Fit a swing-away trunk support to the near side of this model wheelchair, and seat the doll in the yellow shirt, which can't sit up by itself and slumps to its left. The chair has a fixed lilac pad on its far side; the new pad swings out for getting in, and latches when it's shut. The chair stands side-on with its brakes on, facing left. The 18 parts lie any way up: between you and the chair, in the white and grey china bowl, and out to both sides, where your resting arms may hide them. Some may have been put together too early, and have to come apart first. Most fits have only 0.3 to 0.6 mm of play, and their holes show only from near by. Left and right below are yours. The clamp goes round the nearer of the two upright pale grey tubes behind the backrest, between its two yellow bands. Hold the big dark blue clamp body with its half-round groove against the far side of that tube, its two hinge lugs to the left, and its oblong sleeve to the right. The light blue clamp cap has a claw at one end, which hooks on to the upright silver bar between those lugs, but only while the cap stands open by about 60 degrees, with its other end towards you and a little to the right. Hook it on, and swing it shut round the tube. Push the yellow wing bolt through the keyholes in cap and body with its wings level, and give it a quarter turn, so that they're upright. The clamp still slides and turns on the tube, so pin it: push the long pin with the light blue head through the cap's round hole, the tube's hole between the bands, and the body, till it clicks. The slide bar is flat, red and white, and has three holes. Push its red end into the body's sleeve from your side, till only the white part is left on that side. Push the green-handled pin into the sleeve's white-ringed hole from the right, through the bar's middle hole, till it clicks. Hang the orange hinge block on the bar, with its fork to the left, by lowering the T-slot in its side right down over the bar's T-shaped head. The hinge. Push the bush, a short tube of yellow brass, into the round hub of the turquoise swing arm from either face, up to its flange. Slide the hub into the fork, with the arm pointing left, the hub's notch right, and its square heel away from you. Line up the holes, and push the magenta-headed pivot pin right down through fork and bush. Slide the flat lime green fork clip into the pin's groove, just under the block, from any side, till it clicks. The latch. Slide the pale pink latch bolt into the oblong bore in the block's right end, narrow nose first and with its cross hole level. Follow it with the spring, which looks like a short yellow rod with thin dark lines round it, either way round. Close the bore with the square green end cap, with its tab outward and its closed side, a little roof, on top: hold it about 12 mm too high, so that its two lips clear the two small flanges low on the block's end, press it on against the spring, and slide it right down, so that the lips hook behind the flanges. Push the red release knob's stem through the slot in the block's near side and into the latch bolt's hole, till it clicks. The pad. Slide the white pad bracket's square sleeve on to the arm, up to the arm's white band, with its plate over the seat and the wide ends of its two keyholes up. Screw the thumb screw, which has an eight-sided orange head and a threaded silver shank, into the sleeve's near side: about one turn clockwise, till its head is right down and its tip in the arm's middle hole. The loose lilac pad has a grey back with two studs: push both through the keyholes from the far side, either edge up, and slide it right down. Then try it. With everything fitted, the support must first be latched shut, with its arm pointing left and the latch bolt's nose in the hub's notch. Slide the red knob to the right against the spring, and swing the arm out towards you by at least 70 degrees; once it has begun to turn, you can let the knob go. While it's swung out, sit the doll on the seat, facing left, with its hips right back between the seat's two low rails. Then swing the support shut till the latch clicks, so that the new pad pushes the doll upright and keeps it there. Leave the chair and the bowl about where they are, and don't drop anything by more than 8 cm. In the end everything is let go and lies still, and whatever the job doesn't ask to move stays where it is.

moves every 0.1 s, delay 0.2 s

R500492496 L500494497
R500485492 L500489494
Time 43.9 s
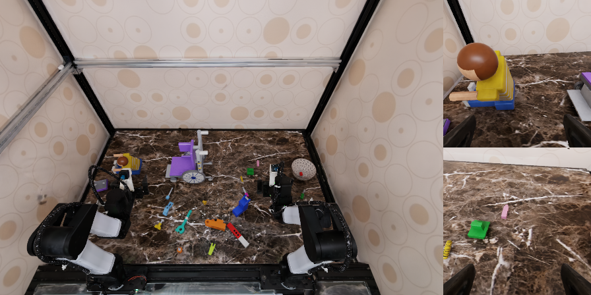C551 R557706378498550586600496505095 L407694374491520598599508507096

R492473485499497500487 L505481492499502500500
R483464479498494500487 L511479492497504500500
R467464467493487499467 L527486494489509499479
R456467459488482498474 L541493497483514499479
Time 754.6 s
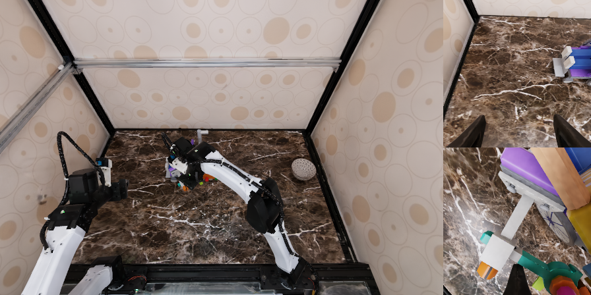C551 R470685360476596515553500585000 L405670352496565576600499506074

R497506509502502500500
R498504508
R497501507
R497500506
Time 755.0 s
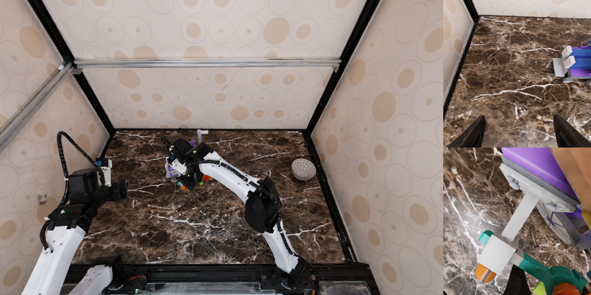C551 R470687361478596516554499584000 L405670352496565576600499506074

R497499506
R497500506
R496500506
R495500506502502501500
R495499507502503501500
R495499508502503501500
R495499508502503501500
R495499509503503502500
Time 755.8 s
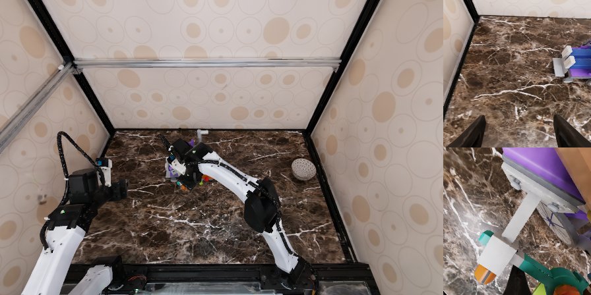C551 R470687361479596516555499583000 L405670352496565576600499506074

R494499509503503502500
R494500510503502502500
R494499510503502502500
R494499510503501502500
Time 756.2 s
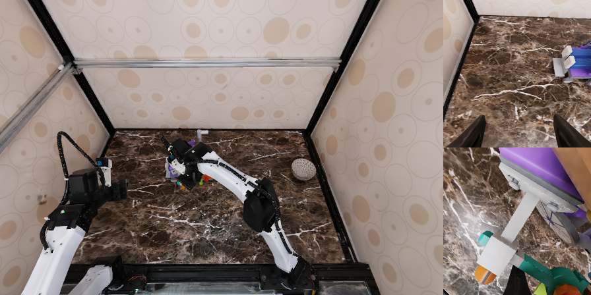C551 R469687361479597515557499582000 L405670352496565576600499506074

R494500510504501502500
R495500510504501502500
R495500510504501502500
R497500505
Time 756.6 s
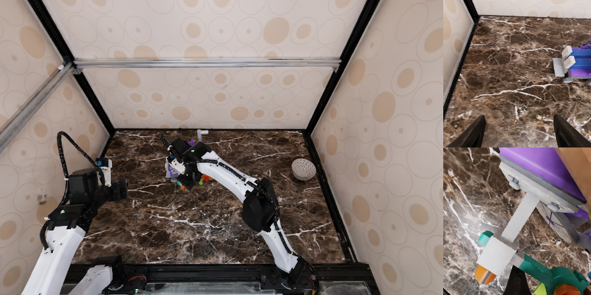C551 R469687362480597516558499581000 L405670352496565576600499506074

R502499497
R505498494497500499500
R505498494497500499500
R505498494497500499500
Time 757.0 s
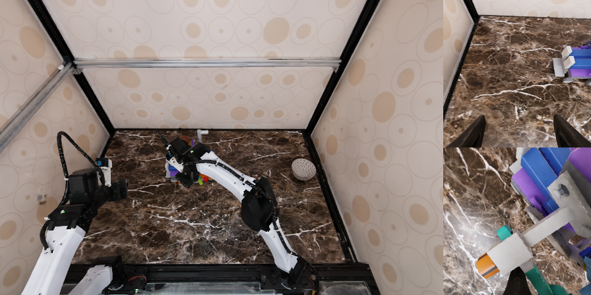C551 R467688365477595521559496581000 L405670352496565576600499506074

R505498494497500499500
R505498494
R504499495
R503499495
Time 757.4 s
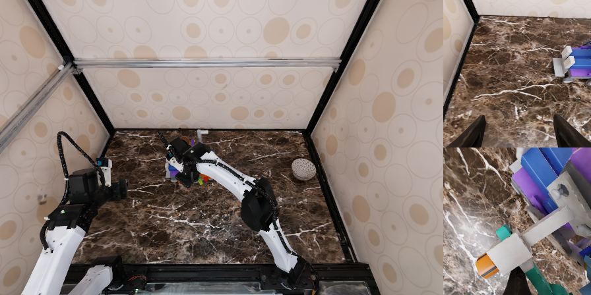C551 R467688365478595520559497581000 L405670352496565576600499506074

R502498496
R500498497
R500498498
R500497498
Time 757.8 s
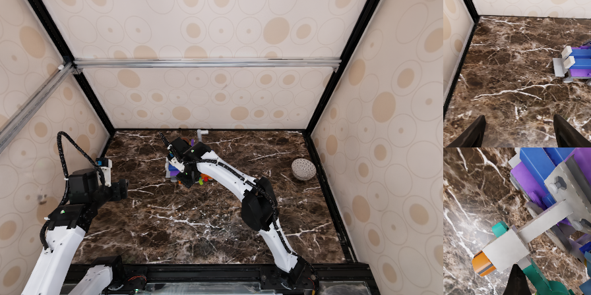C551 R468688364479596519559497580000 L405670352496565576600499506074

R499497499
R499497499
R499497499
R499497499
R499497500
R500497500
R500497500
R499497499
R497497497501499501500
R498497495
R498498492
R500492491
R502487490
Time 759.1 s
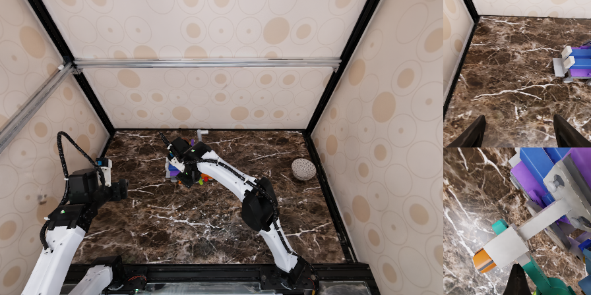C551 R469687364478596520559497580000 L405670352496565576600499506074

R503482491
R505477491
R504482493
R503491493
